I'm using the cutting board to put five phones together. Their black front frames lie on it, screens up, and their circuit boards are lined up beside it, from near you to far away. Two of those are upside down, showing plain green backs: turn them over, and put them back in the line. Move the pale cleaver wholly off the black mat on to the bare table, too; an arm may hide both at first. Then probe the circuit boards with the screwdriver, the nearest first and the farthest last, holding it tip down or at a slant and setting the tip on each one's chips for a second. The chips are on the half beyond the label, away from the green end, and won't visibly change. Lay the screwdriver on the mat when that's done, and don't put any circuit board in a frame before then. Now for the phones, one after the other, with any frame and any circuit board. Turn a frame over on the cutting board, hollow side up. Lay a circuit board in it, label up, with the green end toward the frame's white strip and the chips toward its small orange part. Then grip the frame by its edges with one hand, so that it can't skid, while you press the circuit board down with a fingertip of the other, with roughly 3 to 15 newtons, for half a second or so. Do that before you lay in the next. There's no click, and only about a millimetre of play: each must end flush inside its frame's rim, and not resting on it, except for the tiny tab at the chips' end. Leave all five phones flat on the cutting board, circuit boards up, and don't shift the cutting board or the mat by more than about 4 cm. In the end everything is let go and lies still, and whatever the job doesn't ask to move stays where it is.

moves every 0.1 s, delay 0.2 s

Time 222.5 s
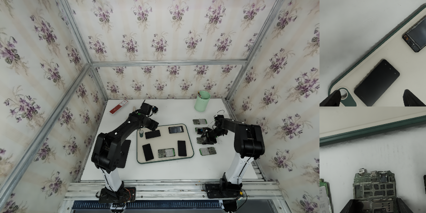C549 R577724363451587503507500600050 L485696381527587541584500445078

R498446498
R497453495
R497473490
R497486488497500502500
R494491493
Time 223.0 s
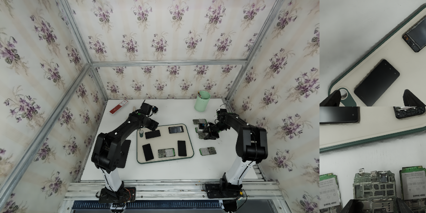C549 R578710366452588505507498600050 L485696381527587541584500445078

R490491498
R477492506501498502500
R464492513501496502500
R463494515501496502500
R462498517500497502500
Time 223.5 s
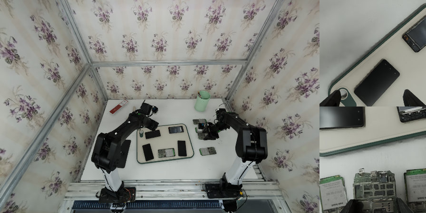C549 R575709365452588502506500600050 L485696381527587541584500445078

R462500517500498502500
R458499520500498502500
R468498515
R469498516501499502500
R467499516500498502500
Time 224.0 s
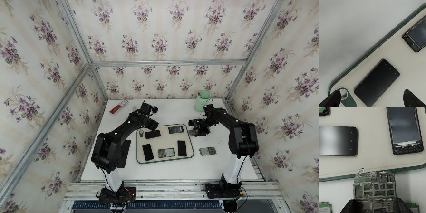C549 R560709372452588499498500600050 L485696381527587541584500445078

R459499521501497503500
R466500513500497502500
R467500511499498502500
R468499513499498502500
R466499516500498502500
